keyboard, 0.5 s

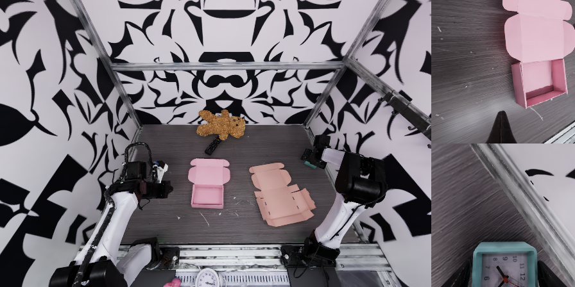R 554 778 501, 38 84 39, 81 -9 -58, 73. L -193 683 288, 43 82 38, 90 -40 -16, 0. Camera 802, 0 78 62, 100 0 0

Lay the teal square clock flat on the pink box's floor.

R> d1 r1 x7 L> a1 f1 s1
